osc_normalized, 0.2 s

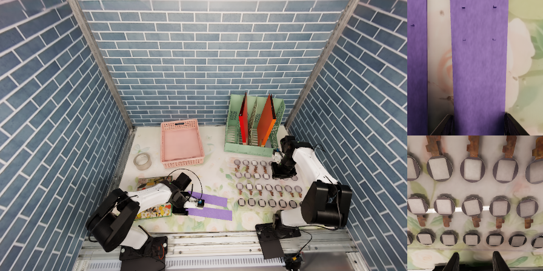R 214 -357 126, -1 0 -100, -12 -99 0, 33. L 147 112 14, -7 -30 -95, -97 23 0, 50. Camera -139 68 891, 66 -8 -75, -11 -99 1

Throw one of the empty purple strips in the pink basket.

[-0.004, -0.004, -0.002, -0.001, 0.002, -0.005, 0.30, 0.006, -0.002, 0.032, -0.007, -0.007, -0.004, 0.08]
